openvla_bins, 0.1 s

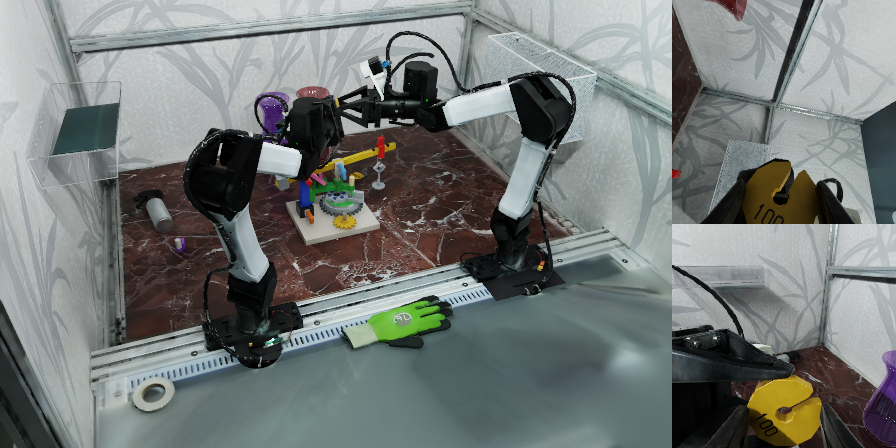R 14 -277 1293, -100 -1 1, 1 -59 81, 47. L -7 -270 1288, 28 -62 73, -26 -78 -56, 47. Camera 861, 0 -80 -60

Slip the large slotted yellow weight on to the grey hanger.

128 128 128 128 128 128 165 128 128 128 128 127 129 5
